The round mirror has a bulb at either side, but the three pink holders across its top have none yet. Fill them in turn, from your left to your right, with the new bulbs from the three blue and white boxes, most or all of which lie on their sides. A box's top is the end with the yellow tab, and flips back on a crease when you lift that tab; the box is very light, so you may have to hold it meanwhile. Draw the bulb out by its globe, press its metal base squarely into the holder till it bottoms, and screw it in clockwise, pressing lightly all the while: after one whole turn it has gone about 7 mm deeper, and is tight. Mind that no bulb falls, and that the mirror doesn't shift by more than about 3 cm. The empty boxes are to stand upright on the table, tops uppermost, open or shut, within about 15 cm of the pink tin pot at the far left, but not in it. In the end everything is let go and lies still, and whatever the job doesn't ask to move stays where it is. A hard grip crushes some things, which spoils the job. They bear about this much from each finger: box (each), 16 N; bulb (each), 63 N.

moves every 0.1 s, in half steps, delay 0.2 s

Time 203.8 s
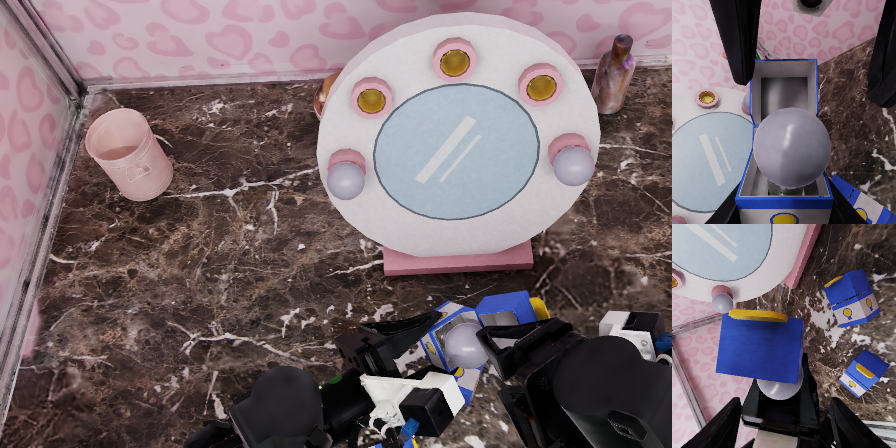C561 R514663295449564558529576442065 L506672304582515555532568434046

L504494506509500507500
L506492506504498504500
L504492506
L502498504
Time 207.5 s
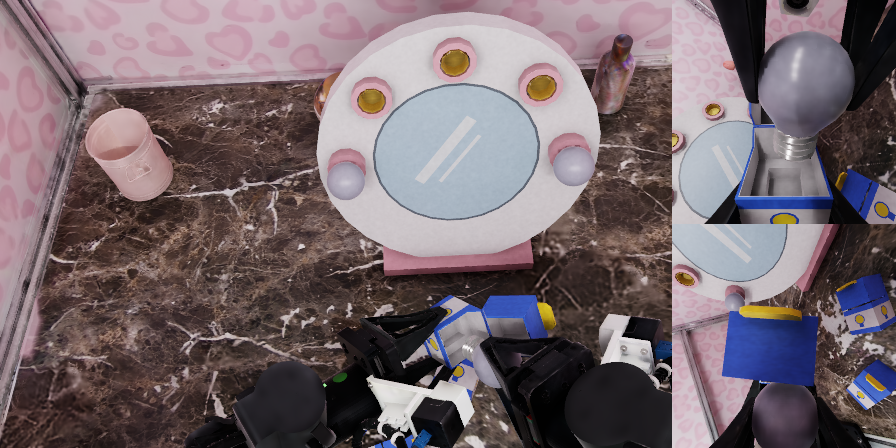C561 R514661295446555564525583450042 L507671305581515556526577442046

R523448480522480464500
R519486487545454431500
R511506489567432403500
R508500493581420394500
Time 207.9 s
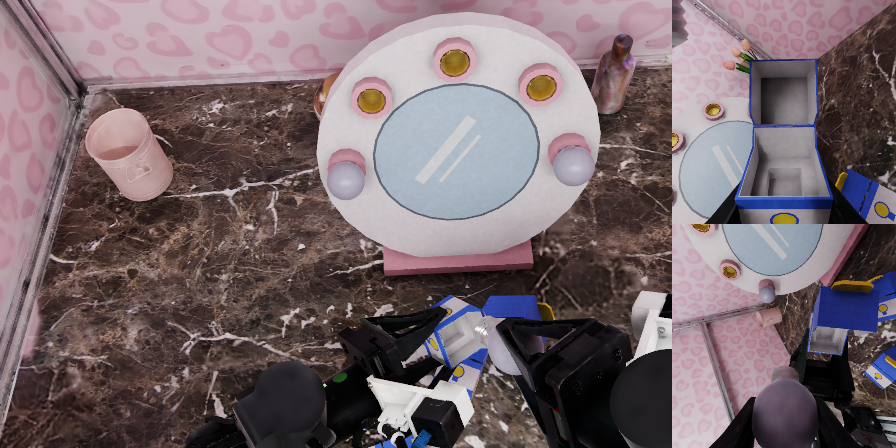C561 R516645293446553565531585457042 L507671305581515556526577442046

R504494496586414390500
R502490498590410389500
R500488498592408387500
R500488498592408387500
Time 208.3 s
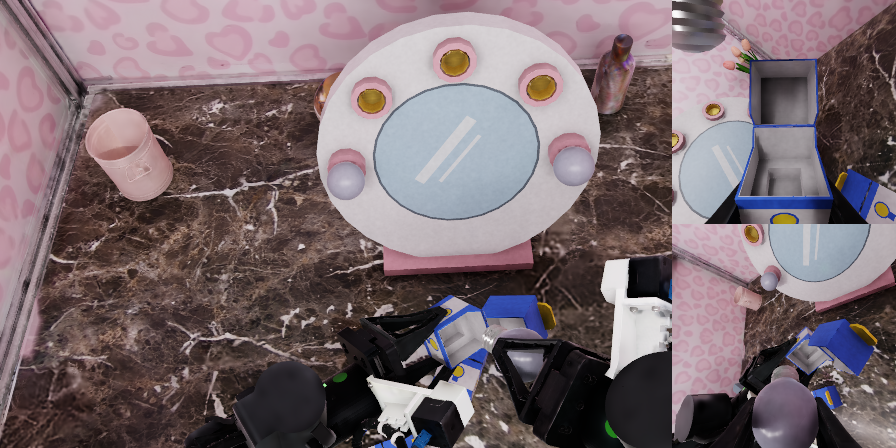C561 R517647292448556565576564505042 L507671305581515556526577442046

R500486498592408387500
R500486498592408387500
R485486519572436413500
R473484542554464438500
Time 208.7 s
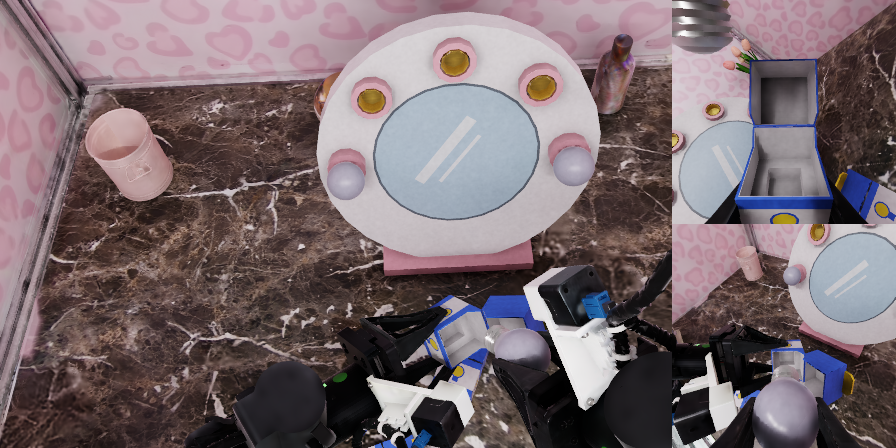C561 R518648291450556566581504559042 L507671305581515556526577442046

R458480565541488459500
R452468580536500471500
R450462584534508478500
R452450586535512483500
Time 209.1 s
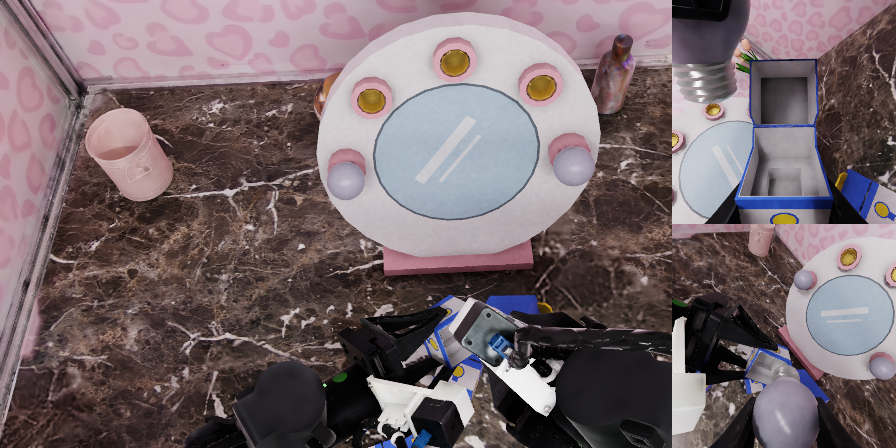C561 R514652297456558569560462570042 L507671305581515556526577442046

R454450589535514485500
R456456587533514486500
R458458589531516484500
R456456589529516484500
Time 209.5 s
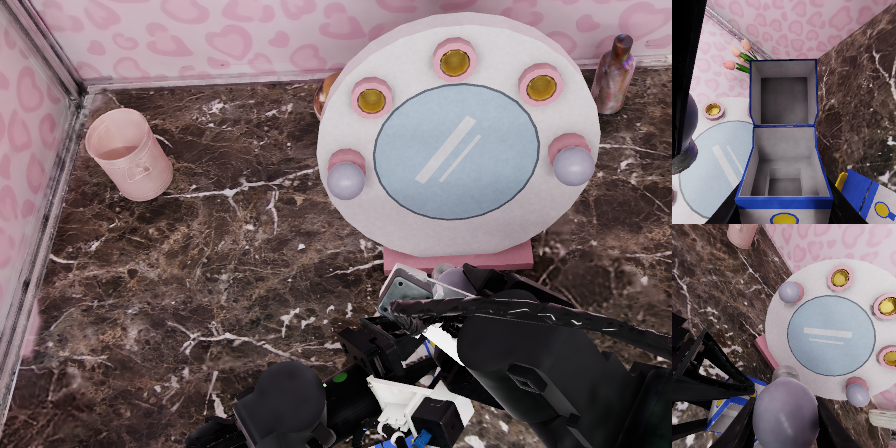C561 R507652310467555577554444563042 L507671305581515556526577442046

R456456587529518484500
R458460587527518482500
R460464585527518480500
R462466585525518478500
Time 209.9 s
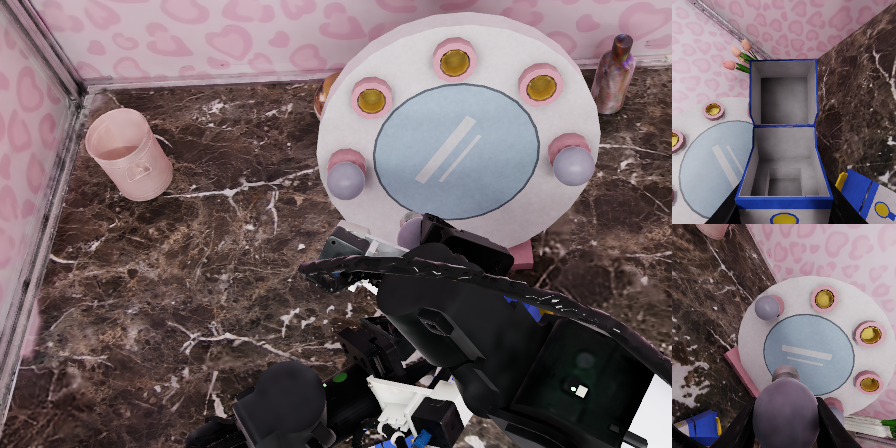C561 R499651323479549584549431553042 L507671305581515556526577442046

R466468583523518480500
R469470574519518483500
R476472564517516487500
R482476551515514489500
